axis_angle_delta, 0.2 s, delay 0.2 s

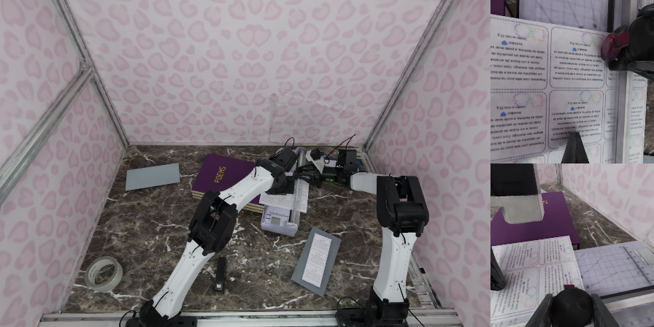R 510 -172 99, 40 85 -35, 90 -44 -2, 38. L 437 -99 77, 30 -35 -88, -25 -92 28, 0. Camera -112 101 889, 65 -5 -76, -5 -100 3

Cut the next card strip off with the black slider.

right position: 7.3 -2.0 -0.2; rotation: -0.60 0.80 0.00 0.5; gripper: 3.2
left position: -1.4 1.2 -2.4; rotation: 0.69 0.72 -0.03 2.4
